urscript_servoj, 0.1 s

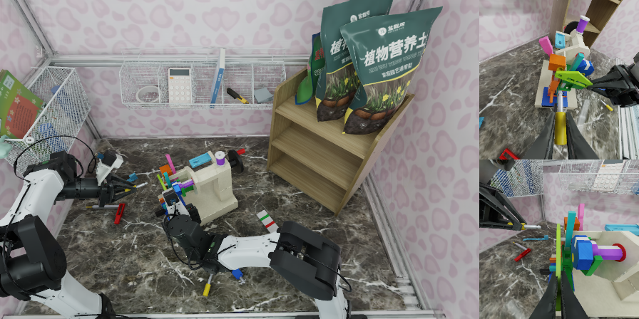R joints 67 110 65 31 35 8, 299 146 171, 84 50 -22, 51 -86 0, 6. L joints 20 96 78 -69 61 70, 339 268 203, 31 -82 -48, -84 -48 26, 13. Camera -122 -55 879, 64 0 -77, -1 -100 -1
servoj([1.1689, 1.9276, 1.1365, 0.5353, 0.6164, 0.1456]) # right
rq_move(240) # right
servoj([0.3430, 1.6749, 1.3657, -1.2041, 1.0594, 1.2136]) # left
rq_move(220) # left

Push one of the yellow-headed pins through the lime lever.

servoj([1.1676, 1.9249, 1.1368, 0.5364, 0.6320, 0.1517]) # right
rq_move(255) # right
rq_move(255) # left
